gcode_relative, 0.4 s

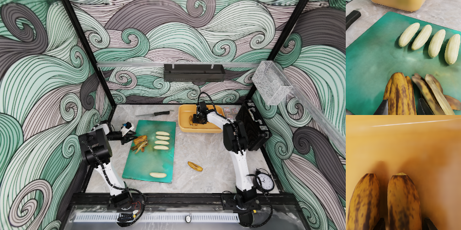R 550 -126 22, 48 15 -87, -1 -98 -18, 40. L 373 313 87, 33 -80 -50, -92 -39 0, 30. Camera -134 62 892, 65 0 -76, 0 -100 0

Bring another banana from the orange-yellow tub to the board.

T1 G91 G1 X0.0 Y0.0 Z0.0 A0.0 B0.0 C0.0 S30.1
T2 G91 G1 X0.0 Y0.0 Z0.0 A0.0 B0.0 C0.0 S30.6
